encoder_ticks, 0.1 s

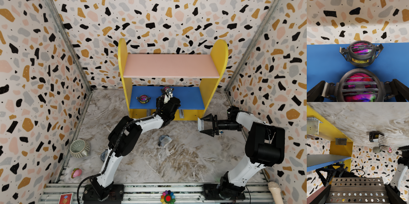R joints -15 101 63 -57 -66 78, 318 -232 142, 20 89 -41, -98 18 -10, 75. L joints -45 126 91 13 -42 -15, 501 -35 177, 96 -1 -28, -2 -100 -1, 94. Camera -116 65 880, 64 -1 -77, -1 -100 1
1874,3202,2764,1402,1302,2935,75,1539,3484,3083,2197,1571,1881,94

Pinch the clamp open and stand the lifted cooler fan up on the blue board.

1875,3197,2758,1409,1304,2939,65,1526,3448,3072,2171,1558,1873,95
